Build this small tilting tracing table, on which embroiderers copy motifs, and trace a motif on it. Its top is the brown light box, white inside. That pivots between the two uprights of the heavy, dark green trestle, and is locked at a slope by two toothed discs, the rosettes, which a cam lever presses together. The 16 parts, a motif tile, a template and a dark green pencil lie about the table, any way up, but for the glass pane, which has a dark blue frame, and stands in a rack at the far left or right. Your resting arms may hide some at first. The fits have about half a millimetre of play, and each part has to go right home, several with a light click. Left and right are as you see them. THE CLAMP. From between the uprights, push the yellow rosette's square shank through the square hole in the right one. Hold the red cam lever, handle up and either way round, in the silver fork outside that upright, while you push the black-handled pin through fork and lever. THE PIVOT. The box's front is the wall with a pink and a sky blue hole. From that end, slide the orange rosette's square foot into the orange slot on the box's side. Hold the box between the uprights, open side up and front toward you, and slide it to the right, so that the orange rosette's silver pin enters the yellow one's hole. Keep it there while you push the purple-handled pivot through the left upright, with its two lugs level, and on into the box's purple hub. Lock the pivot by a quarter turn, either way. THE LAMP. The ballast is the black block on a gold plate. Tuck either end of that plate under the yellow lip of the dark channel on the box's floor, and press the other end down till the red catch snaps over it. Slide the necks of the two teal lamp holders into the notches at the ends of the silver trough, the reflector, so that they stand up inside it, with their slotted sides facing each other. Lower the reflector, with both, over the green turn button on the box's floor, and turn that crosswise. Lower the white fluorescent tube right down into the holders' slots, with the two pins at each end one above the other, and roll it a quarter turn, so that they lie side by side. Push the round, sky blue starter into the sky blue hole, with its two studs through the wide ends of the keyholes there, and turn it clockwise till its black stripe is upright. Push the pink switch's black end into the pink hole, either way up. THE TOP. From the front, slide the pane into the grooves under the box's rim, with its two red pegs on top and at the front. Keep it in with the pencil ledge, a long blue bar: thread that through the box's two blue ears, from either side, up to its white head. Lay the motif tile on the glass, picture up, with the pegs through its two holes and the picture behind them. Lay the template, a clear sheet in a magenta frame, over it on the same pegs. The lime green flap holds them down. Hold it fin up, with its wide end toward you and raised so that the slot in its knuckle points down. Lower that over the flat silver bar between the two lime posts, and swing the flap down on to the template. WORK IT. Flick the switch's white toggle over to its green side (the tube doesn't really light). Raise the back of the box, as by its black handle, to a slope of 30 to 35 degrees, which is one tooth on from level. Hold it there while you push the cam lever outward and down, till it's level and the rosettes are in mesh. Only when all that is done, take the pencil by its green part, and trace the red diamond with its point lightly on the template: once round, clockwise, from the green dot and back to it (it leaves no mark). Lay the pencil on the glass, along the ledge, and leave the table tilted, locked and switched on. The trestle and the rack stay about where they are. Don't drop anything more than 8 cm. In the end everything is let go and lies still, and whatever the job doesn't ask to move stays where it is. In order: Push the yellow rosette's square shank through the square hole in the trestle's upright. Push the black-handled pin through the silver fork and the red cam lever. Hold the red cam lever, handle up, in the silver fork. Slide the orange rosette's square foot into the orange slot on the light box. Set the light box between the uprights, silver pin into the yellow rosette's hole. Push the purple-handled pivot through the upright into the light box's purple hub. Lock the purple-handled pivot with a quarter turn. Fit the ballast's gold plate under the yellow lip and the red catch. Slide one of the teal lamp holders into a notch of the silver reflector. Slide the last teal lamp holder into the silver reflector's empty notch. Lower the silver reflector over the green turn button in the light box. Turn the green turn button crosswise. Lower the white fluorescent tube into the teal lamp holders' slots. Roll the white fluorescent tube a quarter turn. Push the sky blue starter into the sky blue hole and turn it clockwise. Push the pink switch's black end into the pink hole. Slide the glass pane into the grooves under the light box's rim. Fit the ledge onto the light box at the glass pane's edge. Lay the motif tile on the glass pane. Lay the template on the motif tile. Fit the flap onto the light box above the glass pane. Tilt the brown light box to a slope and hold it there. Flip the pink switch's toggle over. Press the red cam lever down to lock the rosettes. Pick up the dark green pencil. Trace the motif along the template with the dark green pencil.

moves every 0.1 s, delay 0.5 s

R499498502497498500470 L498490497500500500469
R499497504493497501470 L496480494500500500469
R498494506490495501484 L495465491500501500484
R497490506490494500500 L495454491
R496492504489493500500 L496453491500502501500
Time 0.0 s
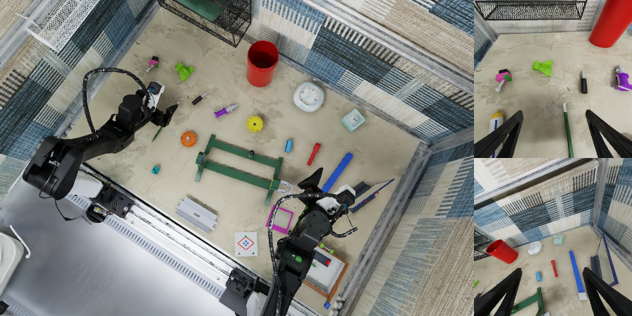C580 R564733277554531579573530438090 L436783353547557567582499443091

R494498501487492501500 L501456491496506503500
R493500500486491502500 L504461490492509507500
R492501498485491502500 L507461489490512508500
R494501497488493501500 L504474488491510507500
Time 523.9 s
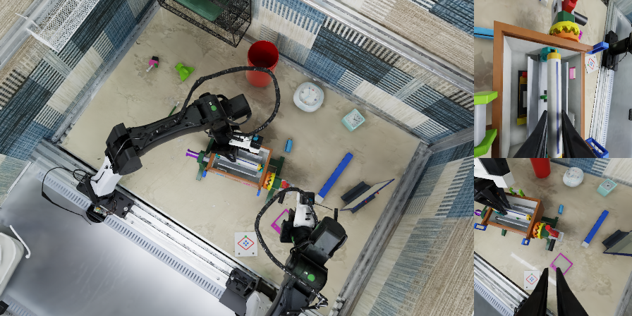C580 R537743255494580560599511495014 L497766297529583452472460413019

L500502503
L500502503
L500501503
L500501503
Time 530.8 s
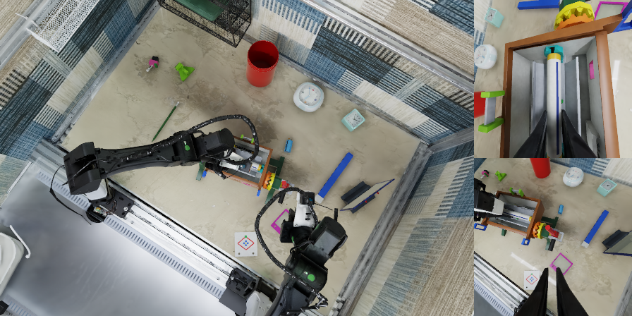C580 R538743255494580560599511495014 L498770297554584503467525409020

hold
hold
hold
hold
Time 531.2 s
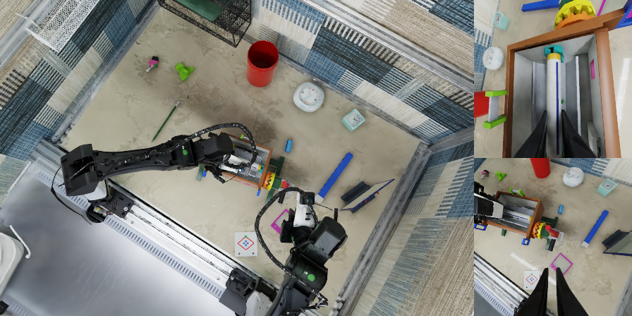C580 R538743255494580560599511495014 L498770297556582509468531411020

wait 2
L500501499499500500514
L500501499499500500506
L500501499499500500505
L502498499
L503498499
L503498499
L502498499
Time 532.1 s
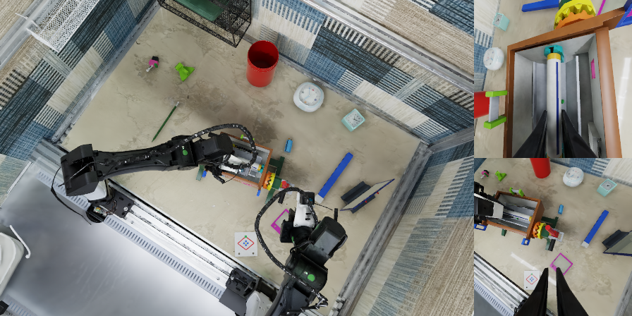C580 R538743255494580560599511495014 L498770297556583509467532411024

L502498499
L502498499
L502498499
L502498499
L502498500
L502498500
L502498500
L502498500
L502498500
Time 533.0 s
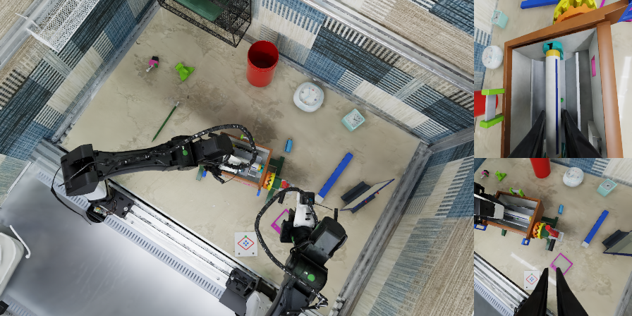C580 R538743255494580560599511495014 L497771297555583509467532411026

L502498500
L502498500
L502498500
L502498500
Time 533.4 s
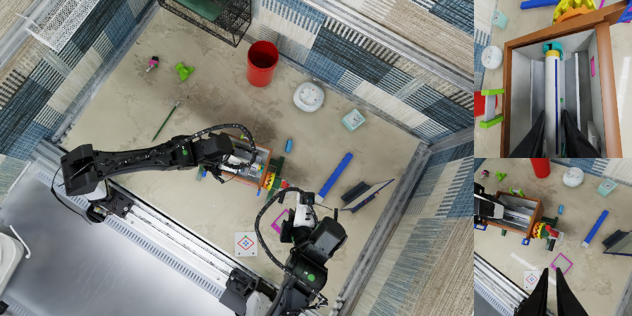C580 R538743255494580560599511495014 L497771297555583509467531411026

L500500499498500503500
L498501498496499506500
L499502498494499508500
L497505497494498510500
L496507497493498511500
L495507497493498511500
L495506497493498511500
L494506497494498511500
L494506497494498511500
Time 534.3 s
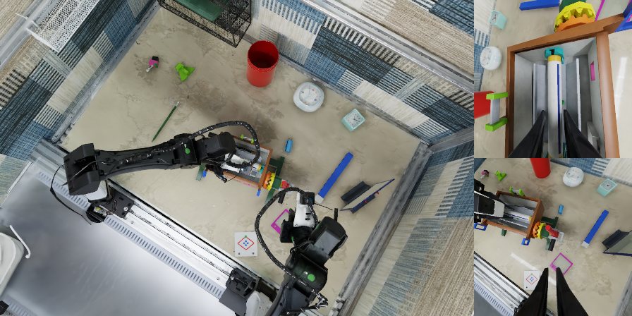C580 R538743255494580560599511495014 L499769297553584507467528410026

L493506496494498512500
L493506496493498512500
L493506496493498511500
L493506495493498511500
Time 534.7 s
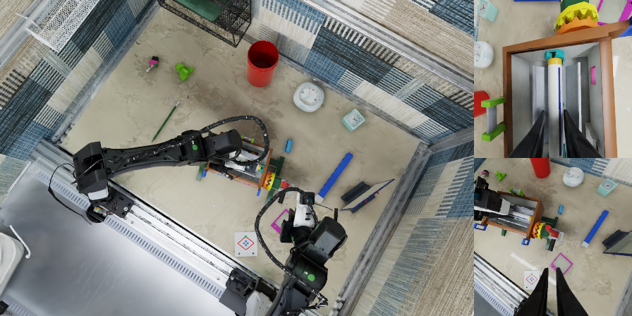C580 R538743255494580560599511495014 L500769297547588503466521408026

L494506495492498511500
L495506495492499511500
L495507495491499510500
L493508495491499510500
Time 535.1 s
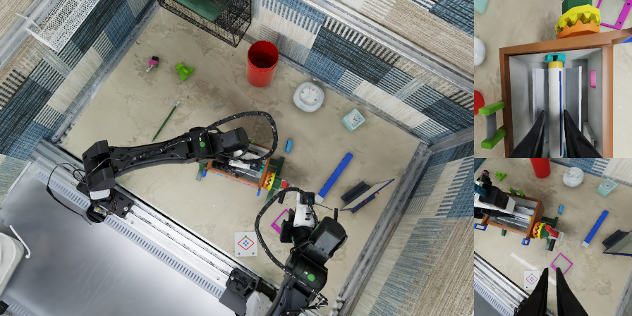C580 R538743255494580560599511495014 L501769296539592499466514407026

L493507494490500510500
L494506494490500510500
L495506493490500510500
L493507493490500511500
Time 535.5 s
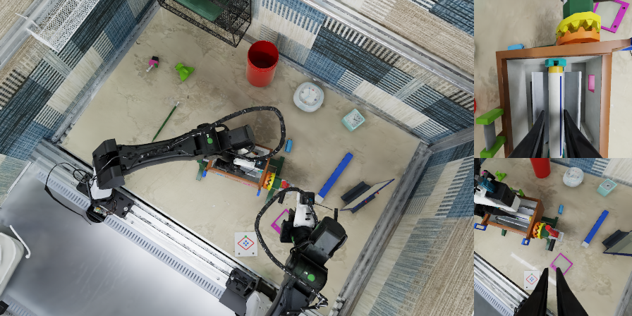C580 R538743255494580560599511495014 L503769296534594494466506406026

L492507492490500511500
L492507493490500511500
L492507493490500511500
L494506494491500510500
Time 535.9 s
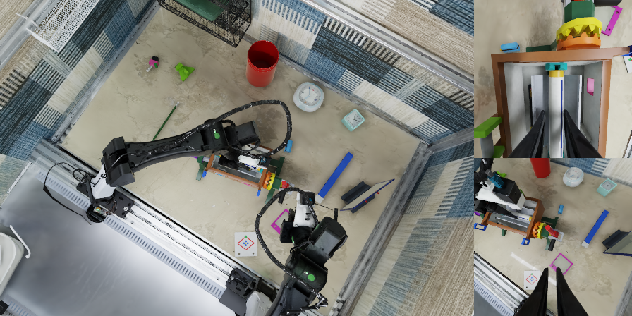C580 R538743255494580560599511495014 L504769296530595488466499406026

L494507495492500508500
L495506496494500507500
L495506497495500506500
L495505497496500505500
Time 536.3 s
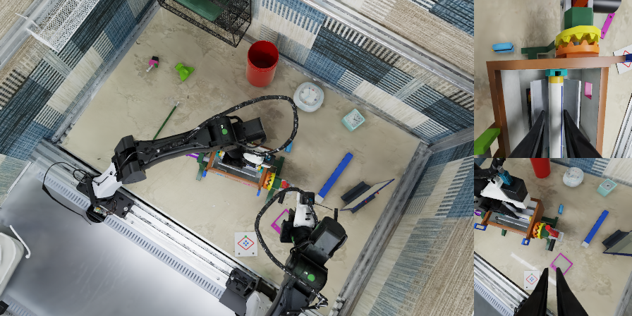C580 R538743255494580560599511495014 L506769295524595480466489407026

L493506497497500505500
L493506498497500504500
L493506498498500504500
L493506498498500504500
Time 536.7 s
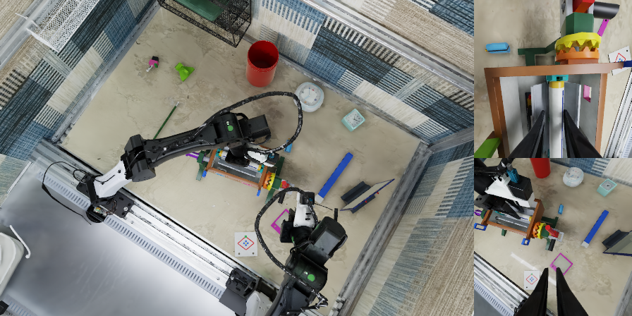C580 R538743255494580560599511495014 L507769295522595476467484407026

L494506498498500504500
L495506498498500503500
L497504499
hold
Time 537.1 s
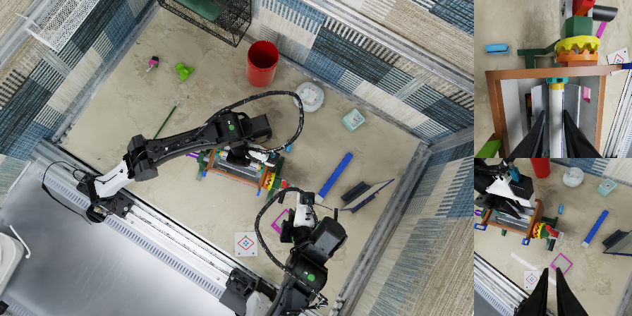C580 R538743255494580560599511495014 L508769294521594475467483407026

hold
hold
hold
hold
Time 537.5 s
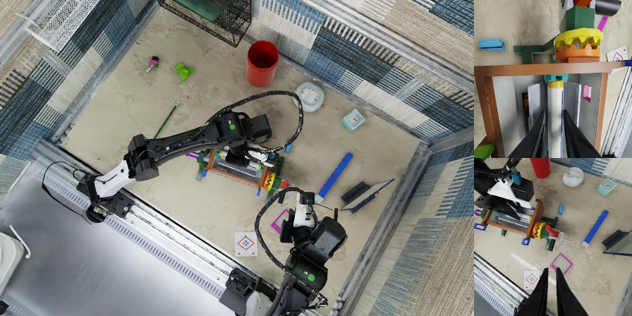C580 R538743255494580560599511495014 L507771294519595473467481407026

hold
hold
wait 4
L500499500501500500474
L500499500501500500474
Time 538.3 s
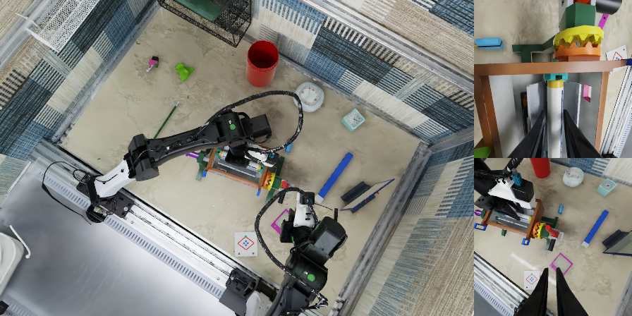C580 R538743255494580560599511495014 L506771294518595473467480408026

L500499500501500500482
L500499500501500500482
L500499500501500500482
hold
hold
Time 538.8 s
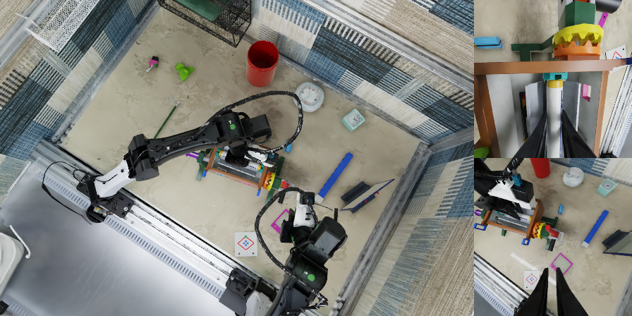C580 R538743255494580560599511495014 L506771294518594473468479408019

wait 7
L502500503504499498490
L505500504507499496490
L505500504509499496490
L505500505510499496490
L504499505510499495490
L504499505510498495490
L504499505510498495490
L504499505510498496490
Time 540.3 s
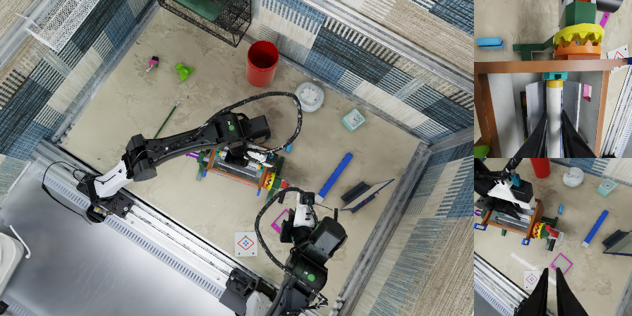C580 R538743255494580560599511495014 L506771294519595476467483407019

L504499505509499496490
L504499505509498496490
L504499505510498495490
L504499505510498495490
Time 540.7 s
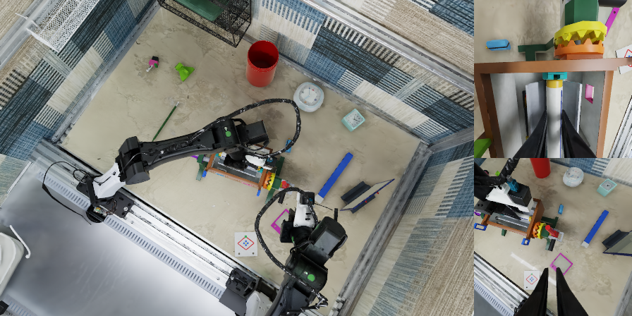C580 R538743255494580560599511495014 L506771294522596484467492406019

L504499505510498495490
L504499505509498496490
L504499505509498496490
L504499505509498495490
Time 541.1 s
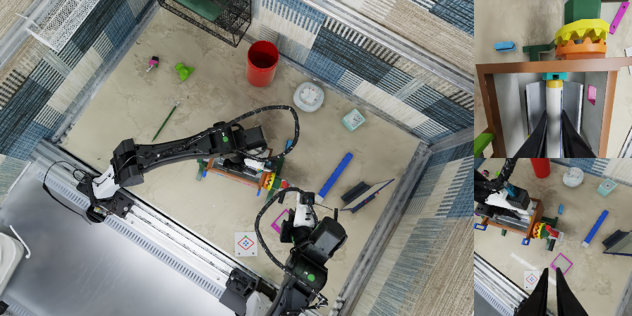C580 R538743255494580560599511495014 L506771294525596492466501406019

L504499505510498495490
L504498505510498495490
L504498505510498495490
L503498506509498495490
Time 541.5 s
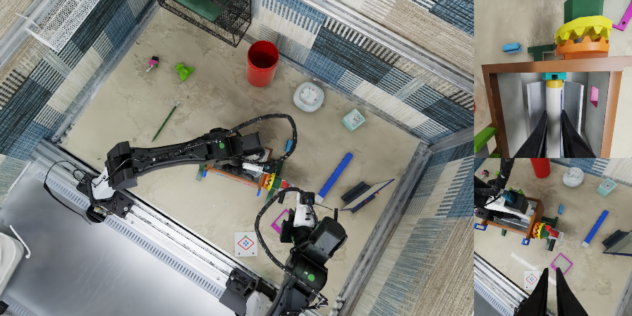C580 R538743255494580560599511495014 L506771294528596500467510406019

L503498506510498495490
L504498505509498495490
L504498505509498495490
L504498505509498495490
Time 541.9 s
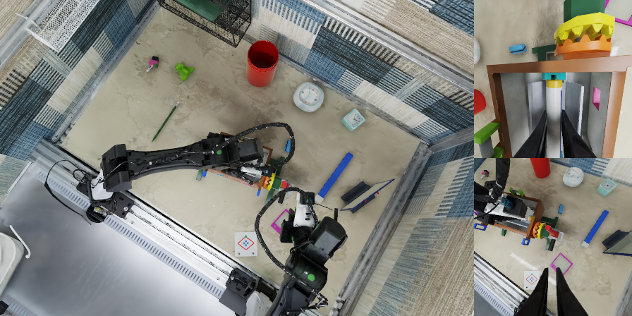C580 R538743255494580560599511495014 L506771294531594509467520408019

L504498505510498495490
L503498505510499495490
L503498505510499495490
L503498505509499495490
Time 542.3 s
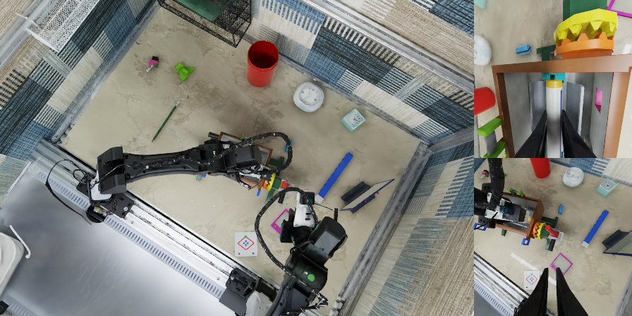C580 R538743255494580560599511495014 L506771294534593516468528410019

L503498504509499495490
L503497504509499496490
L502499502508499496490
L500500501507499497490
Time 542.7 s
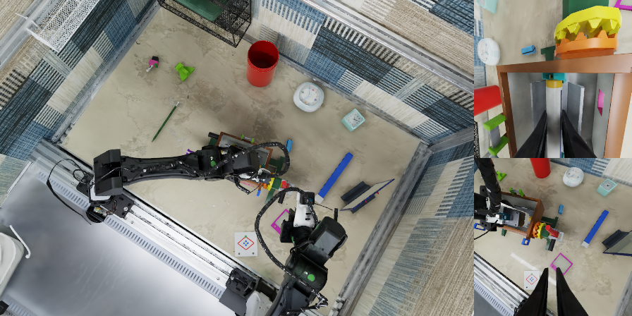C580 R538743255494580560599511495014 L506771294537589525469538413019

L500500502505500498490
L500500502503499499490
hold
hold
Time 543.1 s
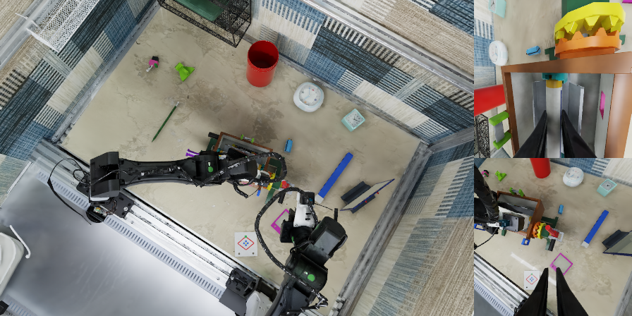C580 R538743255494580560599511495014 L506771294540586532470545416019

L500500502
L500500502
hold
hold
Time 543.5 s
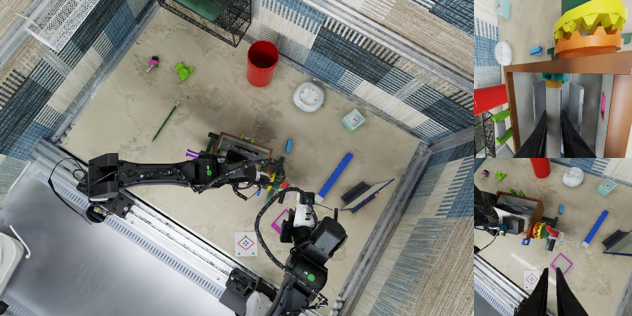C580 R538743255494580560599511495014 L506771294541584535471549418019

hold
hold
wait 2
L501500500499500499514
L501500500499500499507
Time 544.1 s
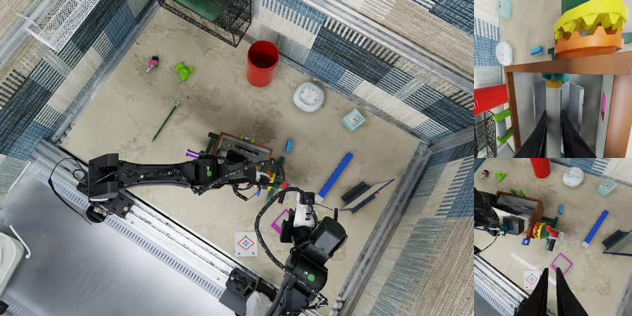C580 R538743255494580560599511495014 L506771294541584536471550418019

L501500500500500499506
hold
L502498498
L502498498
L501498498
L501498499
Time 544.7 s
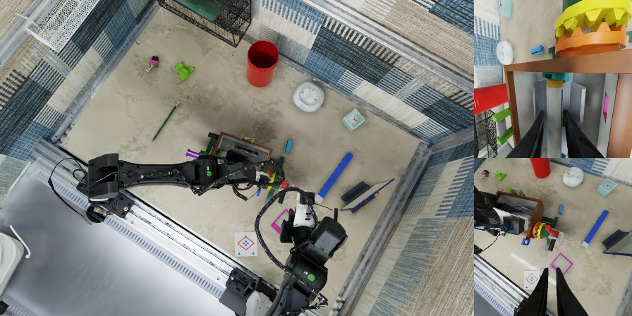C580 R538743255494580560599511495014 L506771295541583537472550418027

L501498499
L501498499
L501498499
hold
L501498499
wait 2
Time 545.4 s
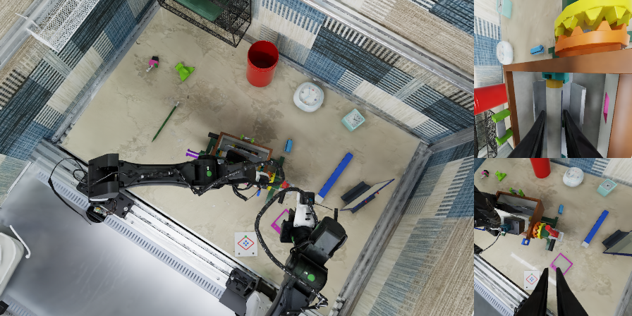C580 R538743255494580560599511495014 L506771295541583537472550418027

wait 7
R512498508494502499529 L496492498
R524496517488504497529 L492484494
R523496516489504497515 L492485495
R522500518487505496500 L490485495
R521503516484506496500 L490487494
R523501521484506496500 L490488494500500503500
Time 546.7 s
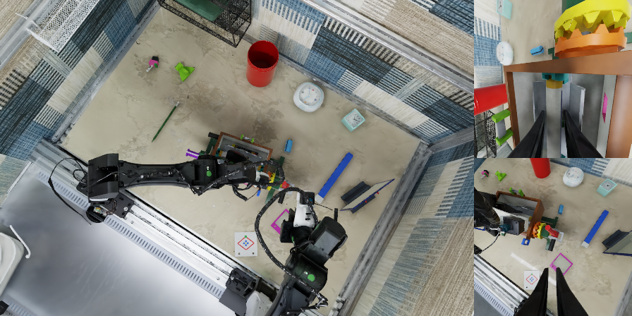C580 R538743255494580559599511495027 L506771294542583537472550418027

R524509525483506497500 L488483496
R520515524482506497500 L487478498500498502500
R518517527482506497500 L486473499499498501500
R512513517487505498500 L490478499
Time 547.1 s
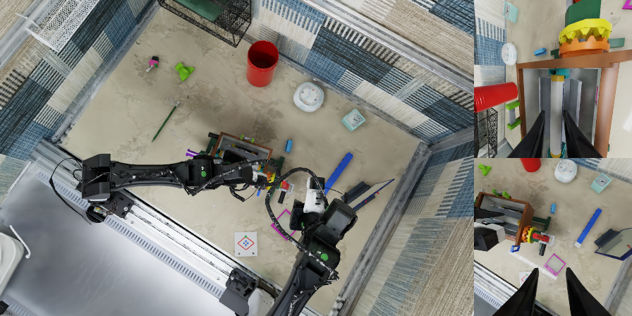C580 R545742262498586551599508491042 L505766293543583536473550418027

R509516516488505498500 L483478505498496500500
R506518517488505498500 L475478511496494501500
R506522528488504498500 L468475516494493501500
R504521521489503499500 L473480515495494501500
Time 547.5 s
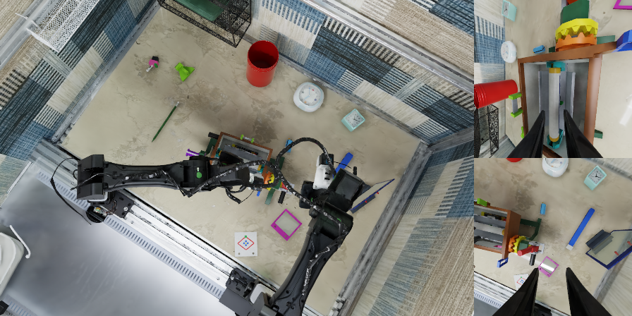C580 R553744273503593537599503486042 L501762292541584535472549417027

R501524517489504500500 L471484519494492501500
R499524517490504500500 L469490520493492502500
R497527523490504500500 L464491524491490502500
R496525518491503500500 L470494519493492502500
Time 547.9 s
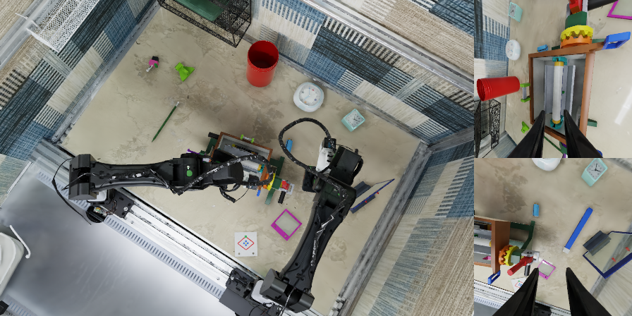C580 R556749283506596527598499483042 L495753292542584533476545414027

R494529515491503501500 L468498516492492502500
R492529514491504501500 L466502515490492502500
R491532520491504501500 L460503520488490501500
R491527515492503500500 L469502516491492501500
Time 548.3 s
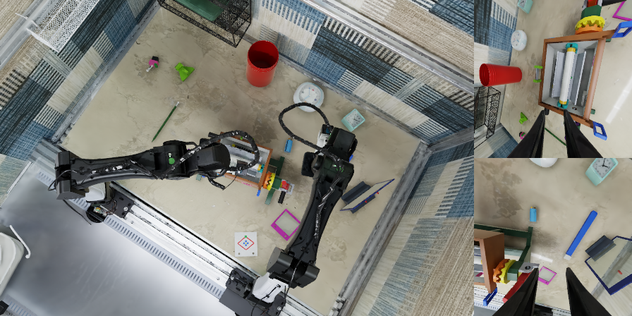C580 R557756290506598520598498481042 L488747298542585532485541410027

R488531512492503501500 L470501512491493500500
R486532510492503501500 L469504510490493499500
R485535516492503501500 L463505513488491499500
R488528511493503501500 L471504511491493500500
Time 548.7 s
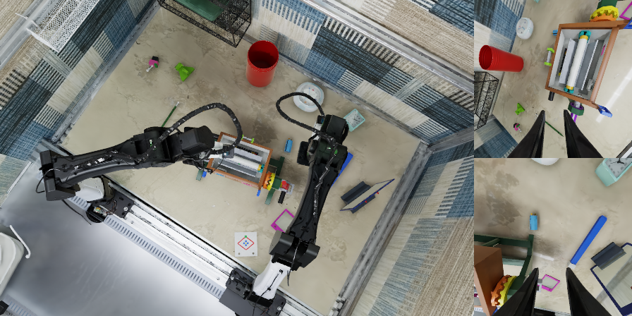C580 R555765299505599514598498478042 L477743306541587529497533406027

R487529507493503501500 L472503508490493498500
R487527503492503502500 L468506507489491497500
R488524505494503501500 L466508509488490497500
R487529505494502501500 L463504508488489495500
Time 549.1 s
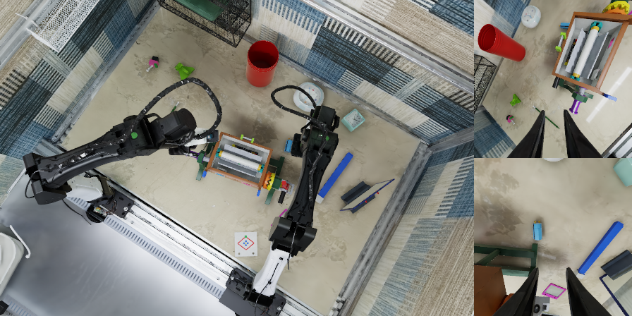C580 R552773305504599510597498477042 L468741311542587526506526404027

R485532500493502502500 L464504505488489493500
R489528500494502501500 L470507502489491494500
R492523498495501501500 L473506500489492494500
R495518496495501501500 L478506499490493494500
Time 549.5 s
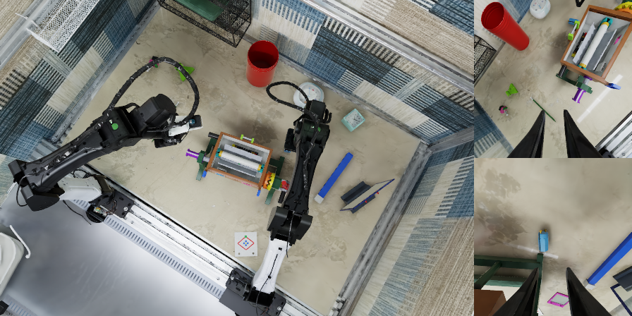C580 R548781310503600507597499475042 L456740316544587523520516403027

R496514495495501501500 L479508500490493494500
R497511496496500500500 L485508498492495496500
R497511496496500500500 L489506497493497496500
R497510496496500500500 L491506497493497497500
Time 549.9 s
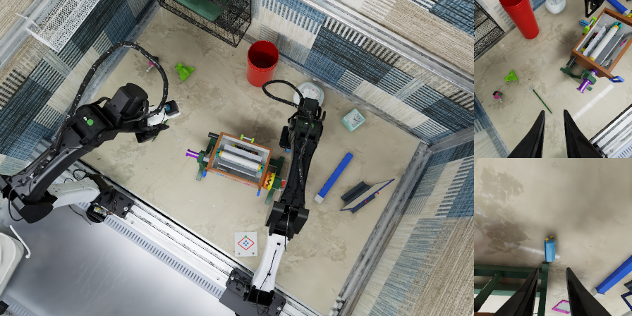C580 R545786312502600504597499474042 L446739318548585522533507406027

R497510496496500500500 L490507498493497497500
R497507496497500501500 L491507498494497498500
R498502497 L492508498494498498500
R500498498 L492507497495498498500
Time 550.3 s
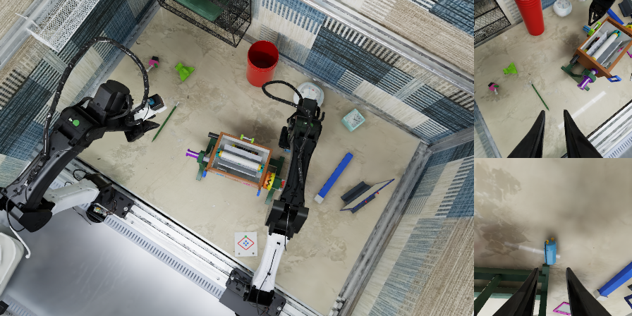C580 R545788312502600503596499473042 L439739319553582522541498409027

R500498498 L491507498495497498500
R500497499 L492507498495498498500
R501497500 L495506498496499499500
R501498500 L498507498496500500500
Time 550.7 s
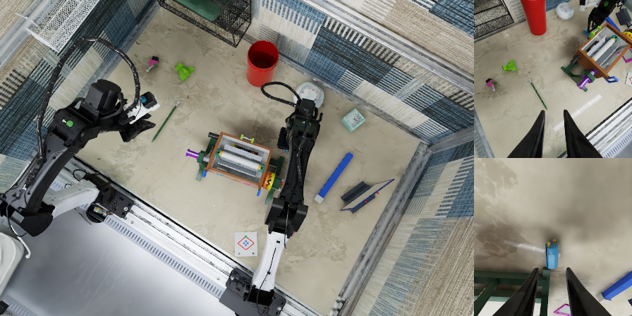C580 R544791311501600501596499473042 L436739319555581522545493411027

R501498500 L500507498496501501500
R501498501 L500507499496501501500
R501498501 L500507499497501501500
R501498501 L499507499497501501500
